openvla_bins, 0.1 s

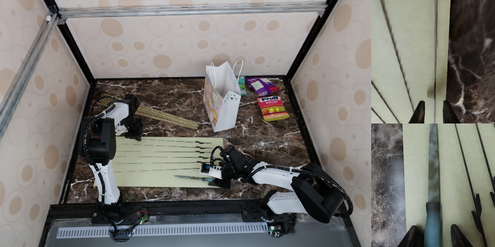R 112 247 988, -59 38 71, 12 -83 54, 41. L -226 66 1091, 14 55 82, 7 -83 55, 21. Camera 985, 0 -53 -85

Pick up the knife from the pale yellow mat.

129 129 129 128 128 128 110 128 128 128 128 128 128 55
